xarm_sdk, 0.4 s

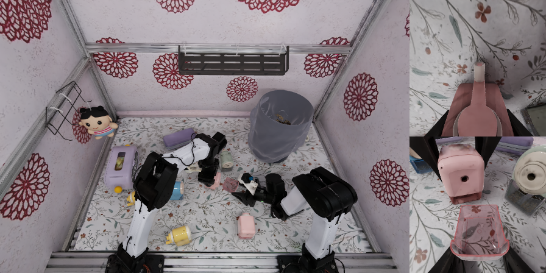R 295 -82 18, 44 79 -42, 88 -48 1, 54. L 328 38 46, -3 -9 -100, 97 -26 -1, 56. Camera -131 59 879, 65 0 -76, 0 -100 0
right.set_servo_cartesian([294.8, -81.6, 17.8, 179.2, -65.2, 61.9])
right.set_gripper_position(510)
left.set_servo_cartesian([328.1, 38.1, 46.5, -179.7, 5.6, 75.2])
left.set_gripper_position(526)

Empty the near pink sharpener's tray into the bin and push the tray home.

right.set_servo_cartesian([296.2, -75.7, 16.8, 181.2, -65.8, 59.6])
right.set_gripper_position(471)
left.set_servo_cartesian([328.2, 38.6, 36.5, -179.4, 5.4, 75.2])
left.set_gripper_position(427)
